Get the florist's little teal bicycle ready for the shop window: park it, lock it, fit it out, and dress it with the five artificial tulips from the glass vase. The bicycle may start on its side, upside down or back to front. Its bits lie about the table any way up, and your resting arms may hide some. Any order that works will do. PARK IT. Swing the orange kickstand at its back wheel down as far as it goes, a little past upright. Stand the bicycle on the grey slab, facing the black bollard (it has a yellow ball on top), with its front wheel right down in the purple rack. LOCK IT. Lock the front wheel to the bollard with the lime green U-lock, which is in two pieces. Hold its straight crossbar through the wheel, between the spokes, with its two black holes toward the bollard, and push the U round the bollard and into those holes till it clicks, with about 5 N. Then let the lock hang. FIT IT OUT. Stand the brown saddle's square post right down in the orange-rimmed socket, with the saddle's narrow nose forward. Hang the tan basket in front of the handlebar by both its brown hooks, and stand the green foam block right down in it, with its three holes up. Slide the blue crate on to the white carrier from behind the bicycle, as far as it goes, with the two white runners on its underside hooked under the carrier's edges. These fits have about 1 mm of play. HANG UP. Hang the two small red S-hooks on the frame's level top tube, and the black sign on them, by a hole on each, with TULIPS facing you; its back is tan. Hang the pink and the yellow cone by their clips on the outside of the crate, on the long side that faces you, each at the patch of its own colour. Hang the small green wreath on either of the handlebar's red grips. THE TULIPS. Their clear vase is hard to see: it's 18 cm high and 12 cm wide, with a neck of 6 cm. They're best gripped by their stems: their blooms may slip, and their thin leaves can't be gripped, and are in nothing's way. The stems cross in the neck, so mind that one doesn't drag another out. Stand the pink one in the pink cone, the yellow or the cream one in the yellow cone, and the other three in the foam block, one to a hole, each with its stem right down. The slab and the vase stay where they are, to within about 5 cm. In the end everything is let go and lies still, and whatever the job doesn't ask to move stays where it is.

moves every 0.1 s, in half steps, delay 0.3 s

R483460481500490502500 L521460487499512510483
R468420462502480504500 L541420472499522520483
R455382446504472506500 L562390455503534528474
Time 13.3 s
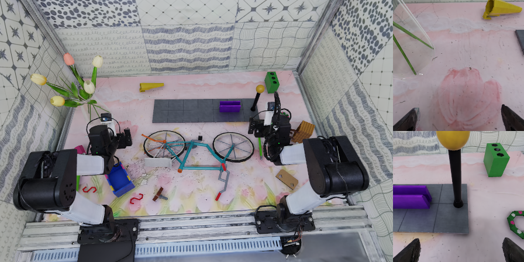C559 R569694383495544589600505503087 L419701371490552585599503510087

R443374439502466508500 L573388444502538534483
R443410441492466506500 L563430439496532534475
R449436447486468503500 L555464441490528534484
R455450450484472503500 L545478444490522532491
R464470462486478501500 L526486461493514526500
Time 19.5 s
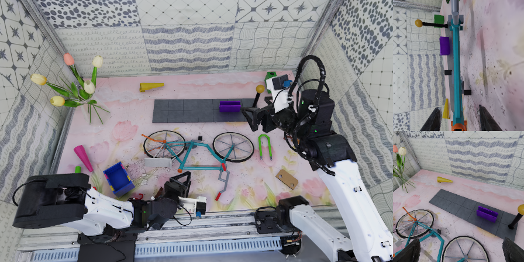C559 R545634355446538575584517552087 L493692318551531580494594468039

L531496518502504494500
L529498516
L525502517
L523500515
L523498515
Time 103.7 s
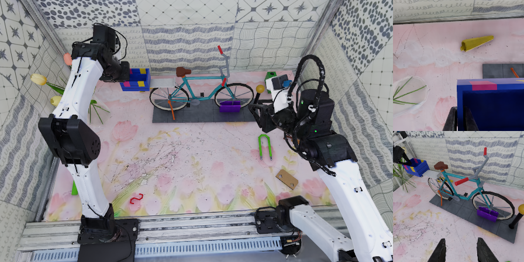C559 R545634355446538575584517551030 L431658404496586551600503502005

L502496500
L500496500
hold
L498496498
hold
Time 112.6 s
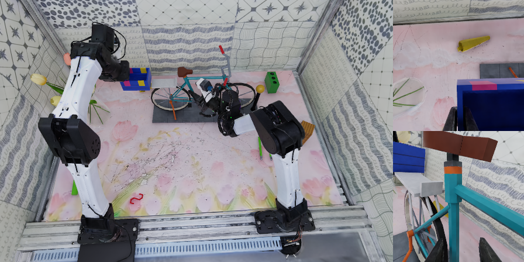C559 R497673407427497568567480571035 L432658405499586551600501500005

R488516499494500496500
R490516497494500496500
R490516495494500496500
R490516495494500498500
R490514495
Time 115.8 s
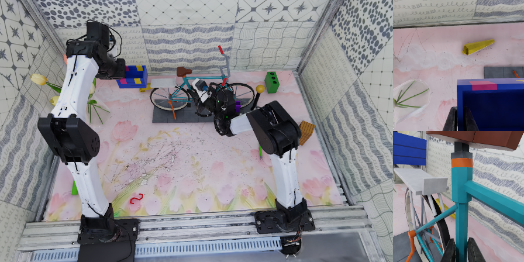C559 R493675407427501568567482572011 L428656407498585552600502501005

R490500505 L502508498
R492500506 L500508498
R494500504 L500508498
R494500502 L500508498
R496500502 L500506498
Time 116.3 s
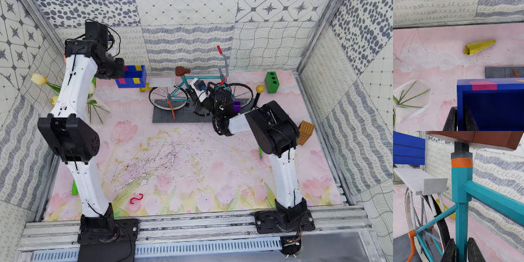C559 R492675408428501569568483571011 L427656407498585552600502501005

R496500502 L500506498
R496500500 L500506498
L500506498
L500504498
L500504498
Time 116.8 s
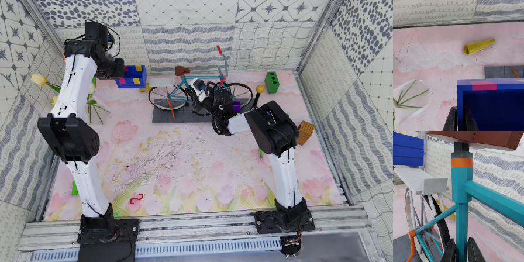C559 R492675408428501569568483571011 L427656407499586552600501500005

L500504498
L500504498
L500504498
hold
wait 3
L502498502
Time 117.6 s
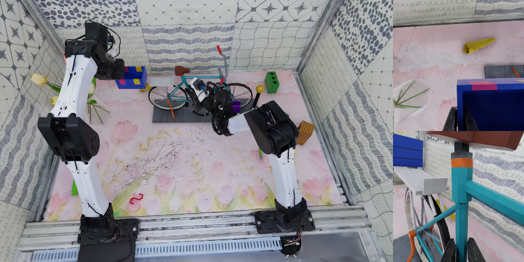C559 R491675408428501569568483571011 L427657406499586551600501500005

L502498502
L504496504
L506494506500502500495
L508490508
L510484508
L512482505
L512482505
L512484505
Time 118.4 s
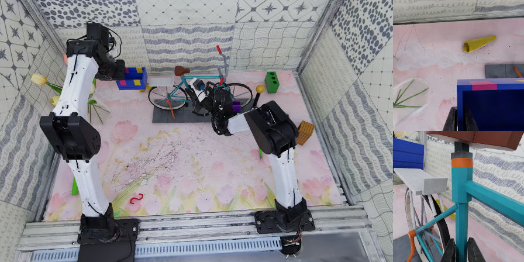C559 R491675408428501569568482571011 L427659407499587549600501500005

L512484505
L514486505
L516486505
L516486505
L512486507
L510486507
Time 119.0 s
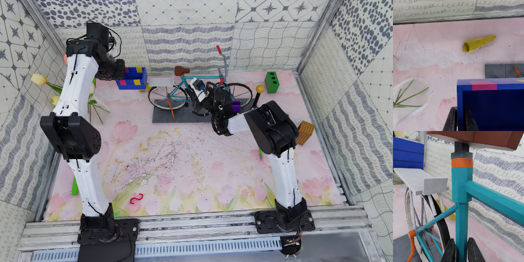C559 R491675408428501569568482571011 L427658407499587549600501500005

L508486506
L510486507
L508486504
L506490502
L500496502
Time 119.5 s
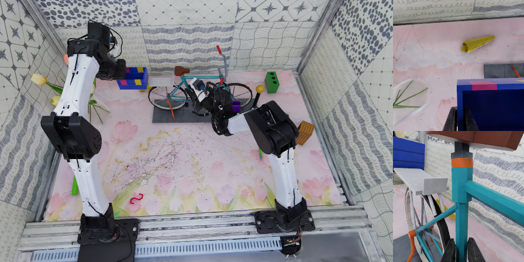C559 R491675408428501569568482571011 L428658407499587549600501499005

hold
hold
hold
hold
hold
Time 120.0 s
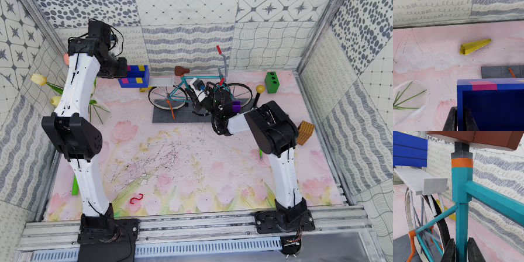C559 R491675408428501569568482571011 L429657407500586551600500499005

hold
L500500500
hold
L502500498
L502502498
L504502498
L504504498
L506504498
L506506498
L508506498
L508506498
L510504499
L510504499
L512502499
L514502499
L518502499
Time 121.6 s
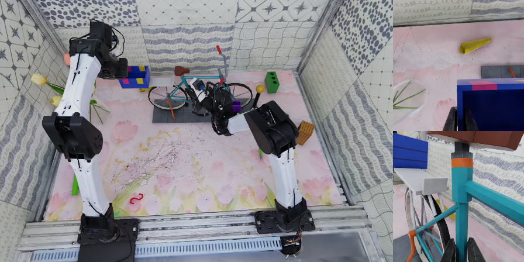C559 R491675408428501569568482571011 L430657407500587550600500500005

L522502499
L524502497
L528502497
L528502497
L526502497
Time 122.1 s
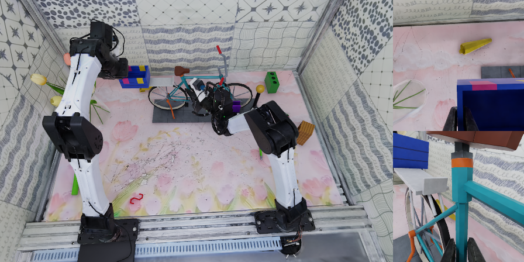C559 R491675408428501569568482571011 L430657407499586550600500501005

L526504499
L526504499
L526504499
L526504499
L524506499
L522506499498504496495
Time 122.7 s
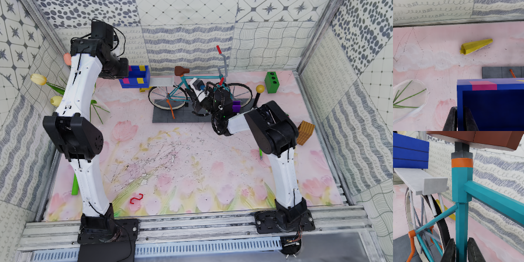C559 R491675408428501569568482571011 L430657407498586551600502501005

L522508499498504494495
L522508499498504494495
L522508499498504494495
L522508499498504494495
L520508499498504494495
L520508499498504494495
L522508499498504494495
L520508499498504494495
L522508499498504494495
L516508499498504494495
L510508499498504494495
L504508498498504494495
L500506498498504494495
L500506498498504494495
L500506496498504494495
L502506496498504494495
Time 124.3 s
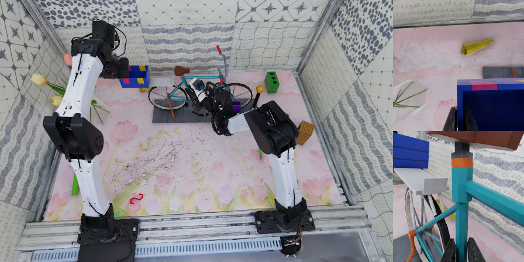C559 R491675408428501569568482571011 L430657407496586551600503502005

L502506496498504494495
L504506494498504494495
L504506494498504494495
L506506494496504496495
L506506494496504496495
L506506494496504496495
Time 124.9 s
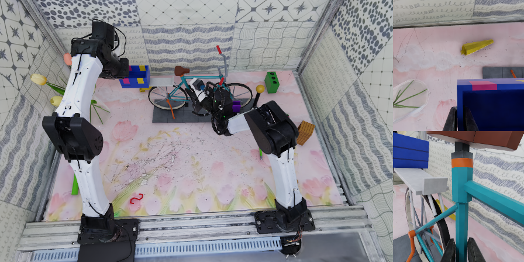C559 R491675408428501569568482571011 L430657407497586551600503502005

L508506492496504496495
L510506495496504496495
L514506495496504496495
L516506495496504496495
L518506495496504496495
L518506495496504496495
L518506495496504496495
L518506495496504496495
L518506495496504496495
L518506495496504496495
L516506495496504496495
L516506495496504496495
L516506495496504496495
L516506495496504496495
L516506495496504496495
L516506495496504496495
L516506495496504496495
L516506495496504496495
L512504495496504496495
L508504496496504496495
L502504496496504496495
L498502496496504496495
L490502495
L470498496
L462494496500498506495
L460496496500498506495
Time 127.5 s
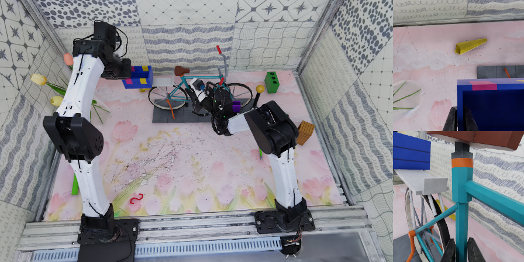C559 R491675408428501569568482571011 L434657407501586551600499500005

L460496496500498508495
L462496496500498508495
L462496496500498508495
L460494496500496508495
L466496494500498508495
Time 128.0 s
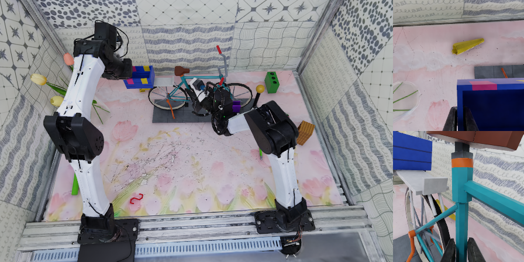C559 R491675408428501569568482571011 L434658407503586551600497499005

L468496494498496506495
L478496495500496506495
L488494495
L492494496
L492494496
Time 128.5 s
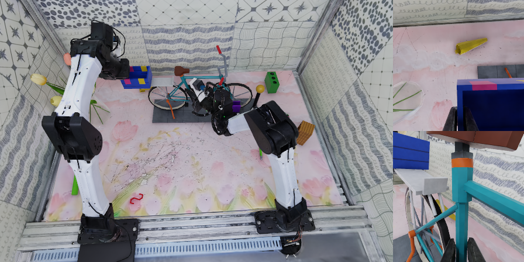C559 R491675408428501569568482571011 L432658407503586551600498498005

L492494496
L492494496
L494494496
L494496496
L496496498
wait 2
L504498502
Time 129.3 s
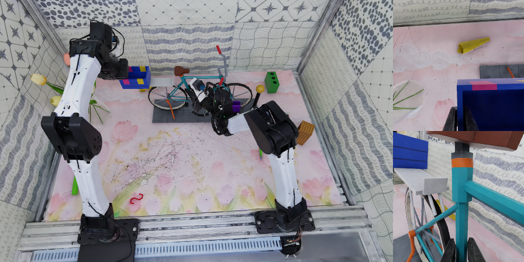C559 R491675408428501569568482571011 L430657407501586550600500499005

L504500502
L504500502
L506500502
L506500502
L504500502
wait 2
L504500502
L504500504
L504498504
L504498504
L502498506
L502498506
L502498506
L502498508
L502500508
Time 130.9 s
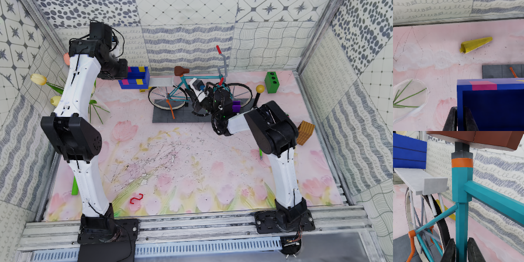C559 R491675408428501569568482571011 L430657406499587550600501500005

L502506508
L502510506
L502508506
L502504504
hold
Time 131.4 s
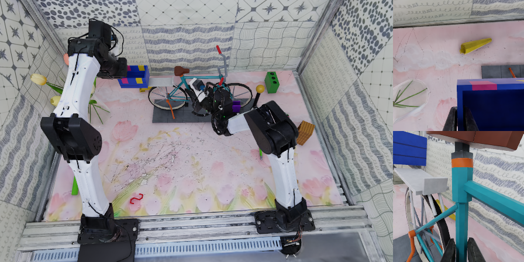C559 R491675408428501569568482571011 L430656407499586551600501500005

hold
hold
hold
L500498502
L498498504
L498498504
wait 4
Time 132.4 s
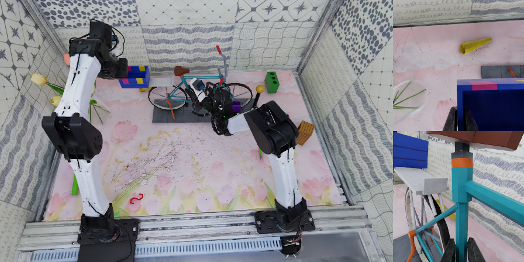C559 R491675408428501569568482571011 L430657407500586551600501500005

hold
hold
hold
hold
hold
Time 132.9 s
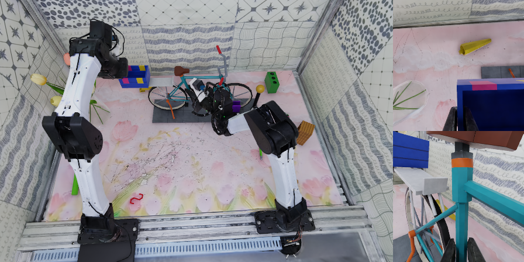C559 R491675408428501569568482571011 L430657408500586551600501500005

L498500498
hold
L500500496
L500500496
L498500494
L498500494
L500500494
L500500494
L500500494
L500498496
L500496496
L500496496
L500496496
L500496496
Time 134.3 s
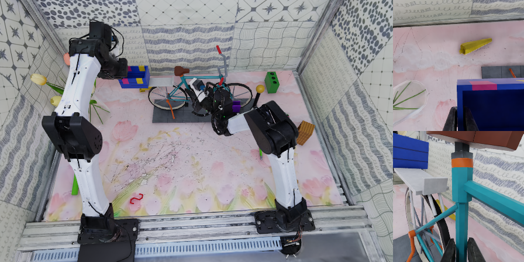C559 R491675408428501569568482571011 L430658408500586550600500500005

L500496496
L500496496
L500496496
L500496496
L500496496
L500496498498502500495
L500496500498504500495
L502496502500506500495
L503498510502508500495
L503500516502508500495
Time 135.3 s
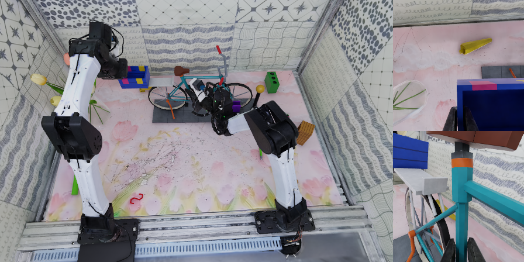C559 R491675408428501569568482571011 L430657407500587550600500500005

L503500518502510498495
L505502522502510498495
L505516522500510498495
L503528522496510498495
L503532522496510498495
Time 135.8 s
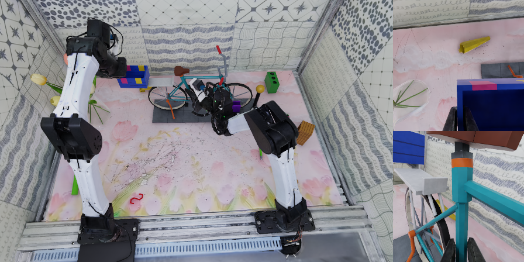C559 R491675408428501569568482571011 L430654406501586551600501496005

L503530526496508498495
L503526524498508498495
L503524526498508498495
L503526522498510498495
L501526522498508498495
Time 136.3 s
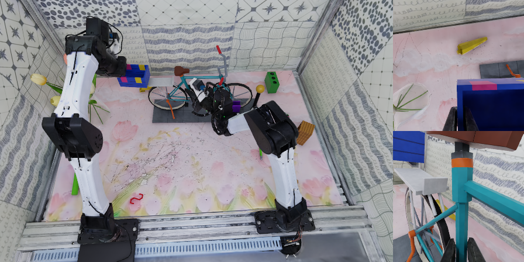C559 R491675408428501569568482571011 L430654407503586551600501492005

L501528520496506498495
L501528520
L501528520
L501528516
L501524514
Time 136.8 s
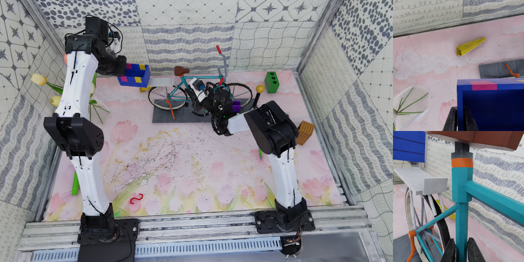C559 R491675408428501569568482571011 L430654408505586551599502488005

L501520510
L504518506
L504516504
L502516502
L500514500
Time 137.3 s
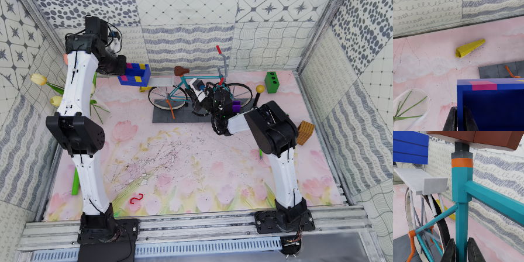C559 R491675408428501569568482571011 L430655410506586551599500488005

L498514498
L498514498
L500514496
L500514496
L500514496
L500512496
L500512496
L500512496
L500512496
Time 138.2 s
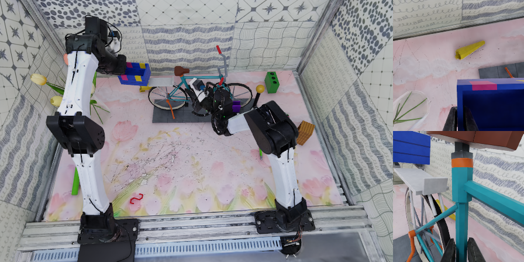C559 R491675408428501569568482571011 L430655411507585552599499488005

L500512496
L500512496
L498510494496498502495
L496508492
L495506490496494502495
L495494490498494500495
L495482488502494500495
L493480488502492500495
L493480486502492500495
L491476486502492502495
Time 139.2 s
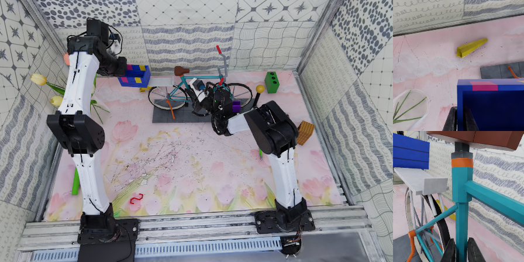C559 R491675408428501569568482571011 L429658411506587550599499489005

L489476483502492502495
L487472483502490502495
L487474481502488504495
L487474479502488504495
L487474479504486504495
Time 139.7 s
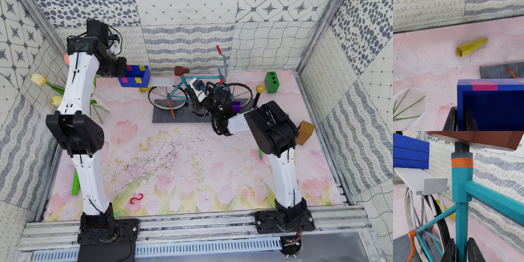C559 R491675408428501569568482571011 L429659410506587549600498491005

L487474477504486506495
L487472477504486506495
L487472477504484508495
L487472477504484508495
L487472475504484508495
